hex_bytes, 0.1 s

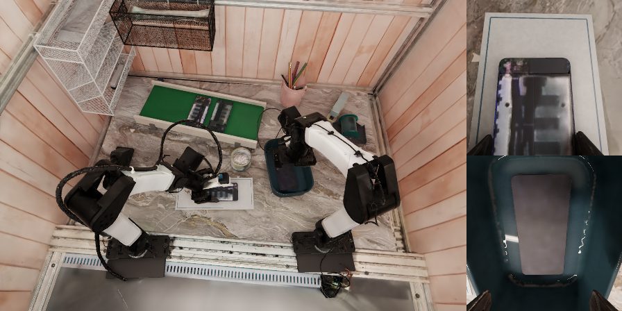R 202 844 403, 0 100 -1, 100 0 9, 87. L -61 925 338, 60 80 1, 1 0 -100, 70. Camera 942, 0 89 46, 100 0 0

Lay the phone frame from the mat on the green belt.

8008008008008008001198617F67768067F37DA642
